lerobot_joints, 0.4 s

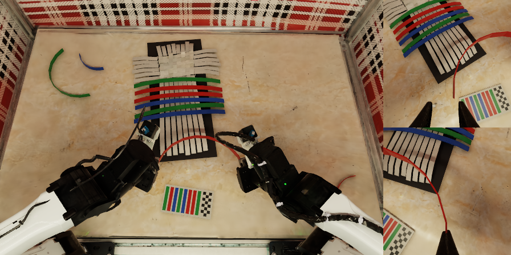R joints 42 59 36 -29 8 17, 223 -133 111, 53 30 -79, 40 -91 -8, 1. L joints -51 62 48 -39 -16 -19, 220 106 162, 56 -28 -78, -45 -89 0, 31. Camera -2 8 859, 40 -1 -92, -1 -100 1
{"right_j1.pos": 41.8, "right_j2.pos": 59.3, "right_j3.pos": 35.6, "right_j4.pos": -29.3, "right_j5.pos": 7.7, "right_j6.pos": 16.6, "right_grip.pos": 1, "left_j1.pos": -51.1, "left_j2.pos": 62.3, "left_j3.pos": 48.2, "left_j4.pos": -39.0, "left_j5.pos": -16.0, "left_j6.pos": -19.1, "left_grip.pos": 32}

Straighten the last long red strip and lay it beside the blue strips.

{"right_j1.pos": 44.8, "right_j2.pos": 59.6, "right_j3.pos": 37.0, "right_j4.pos": -28.8, "right_j5.pos": 7.7, "right_j6.pos": 16.8, "right_grip.pos": 0, "left_j1.pos": -51.1, "left_j2.pos": 62.3, "left_j3.pos": 48.2, "left_j4.pos": -39.0, "left_j5.pos": -16.0, "left_j6.pos": -19.1, "left_grip.pos": 32}
